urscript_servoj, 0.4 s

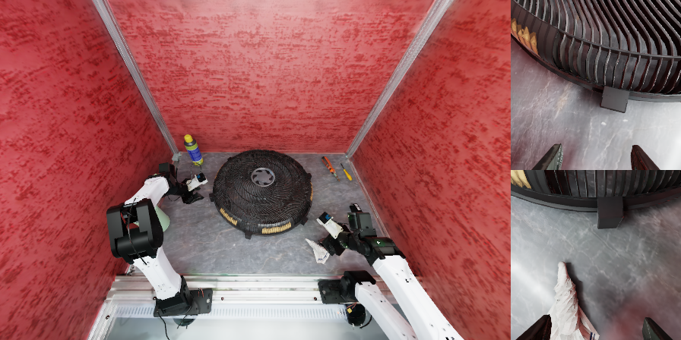R joints -1 44 28 -49 -17 -34, 183 -264 84, 41 26 -87, 59 -81 4, 66. L joints 12 113 82 -45 34 72, 425 297 83, 31 -50 -81, -90 -43 -7, 51. Camera -25 52 797, 63 -4 -77, -6 -100 1
servoj([-0.0251, 0.7663, 0.4948, -0.8586, -0.2891, -0.6017]) # right
rq_move(69) # right
servoj([0.2116, 1.9656, 1.4299, -0.7848, 0.5975, 1.2651]) # left
rq_move(111) # left

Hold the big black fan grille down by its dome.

servoj([0.0437, 0.7374, 0.5178, -1.0002, -0.2604, -0.6265]) # right
servoj([0.1857, 2.0740, 1.5947, -1.0064, 0.5630, 1.4261]) # left
rq_move(114) # left
